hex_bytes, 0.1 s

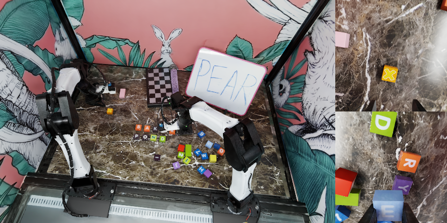R 79 844 428, -7 99 9, -15 -10 98, 28. L -311 811 571, 34 94 5, 17 -1 -99, 40. Camera 920, 2 84 54, 100 -2 0

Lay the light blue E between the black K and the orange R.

86781280A80B7F4A49FFF80080080080080080090E
